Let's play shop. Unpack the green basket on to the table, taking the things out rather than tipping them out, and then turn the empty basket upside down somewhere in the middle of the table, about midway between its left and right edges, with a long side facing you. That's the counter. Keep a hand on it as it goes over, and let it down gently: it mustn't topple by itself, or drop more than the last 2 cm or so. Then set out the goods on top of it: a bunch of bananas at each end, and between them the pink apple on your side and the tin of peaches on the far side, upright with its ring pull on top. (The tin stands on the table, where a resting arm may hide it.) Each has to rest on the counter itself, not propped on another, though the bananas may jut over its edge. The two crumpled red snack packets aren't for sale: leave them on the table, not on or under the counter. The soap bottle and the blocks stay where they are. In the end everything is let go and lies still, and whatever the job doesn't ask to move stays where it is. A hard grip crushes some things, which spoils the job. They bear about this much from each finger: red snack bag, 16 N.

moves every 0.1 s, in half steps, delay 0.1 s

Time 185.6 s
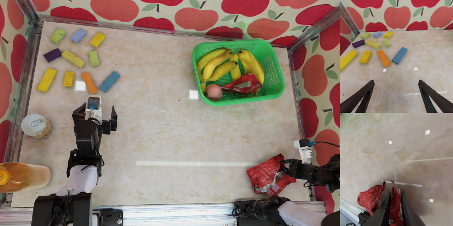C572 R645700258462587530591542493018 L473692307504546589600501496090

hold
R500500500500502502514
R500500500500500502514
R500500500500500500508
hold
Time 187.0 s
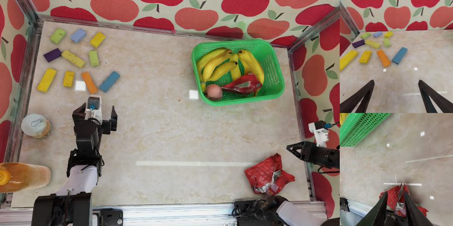C572 R643679273468590529591538482031 L473692307504546589600501496090

R471452664472604481540
R480456673475608477537
R480456673477610473518
R474472668483602474509
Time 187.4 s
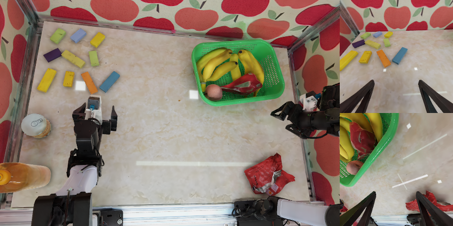C572 R631672299484596522579526445084 L473692307504546589600501496090

R469488660487594476500
R469518643494580481500
R472538636500570482500
R484540599502552484500
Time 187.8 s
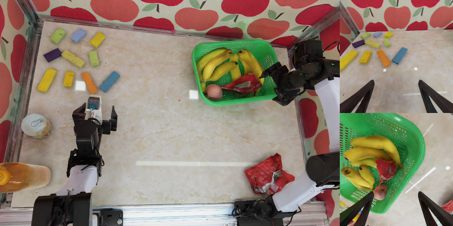C572 R620671327499598519554517418088 L473692307504546589600501496090

R493530576506540485500
R510512537504526486500
R518498522506518487500
R518496514505510489500
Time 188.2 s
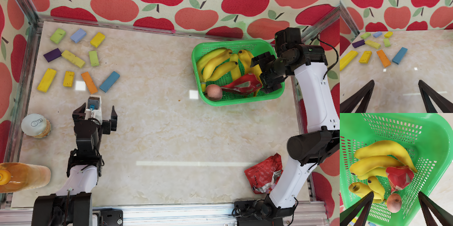C572 R616676338504598519540516410088 L473692307504546589600501496090

R519500512503506488500
R516500514503504488500
R516500514505504489500
R514502514505504489500
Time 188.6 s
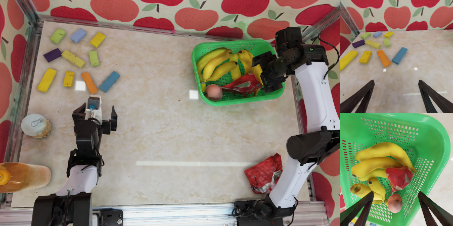C572 R617675338506598519538515409088 L473692307504546589600501496090

R511504511503502492500
R505506509
R499504508
R497500506
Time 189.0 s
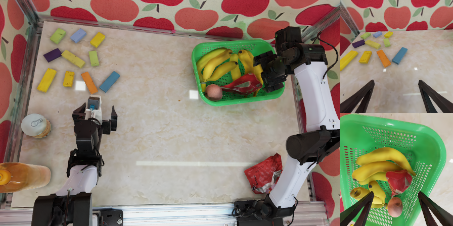C572 R619676339510598519537514408088 L473692307504546589600501496090

R498498504
R498496504
hold
hold
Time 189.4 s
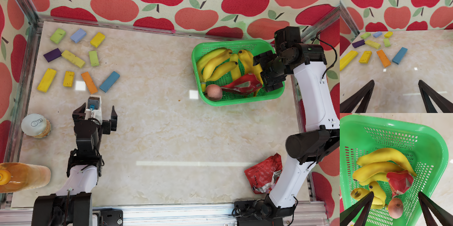C572 R619676340510597520537515408088 L473692307504546589600501496090

hold
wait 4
R498502498
R502540500492502501500
R504576502484504500500
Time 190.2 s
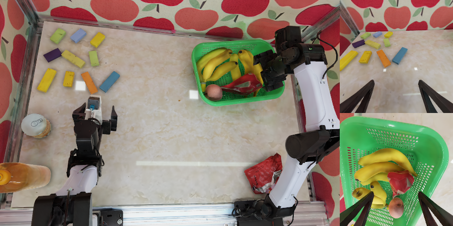C572 R619676340510597521537515408088 L473692307504546589600501496090

R504596502480504500500
R502598502480504500500
R502564504490502501500
R502534504496502502500
